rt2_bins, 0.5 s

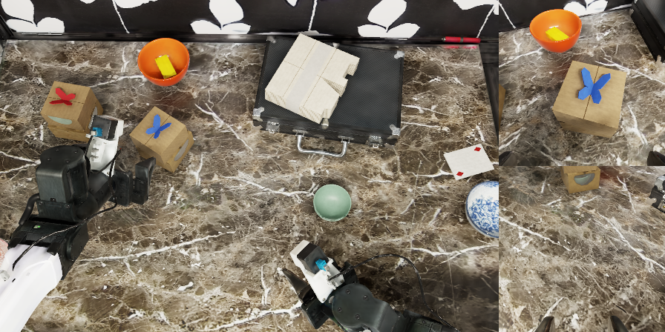R 178 -67 110, 65 60 -48, 68 -73 0, 36. L 366 232 149, 79 -26 -55, -31 -95 0, 92. Camera -1 -3 939, 40 2 -92, 1 -100 -2

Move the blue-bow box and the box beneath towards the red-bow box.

0 128 128 128 128 128 128 156 128 128 128 128 128 127 0
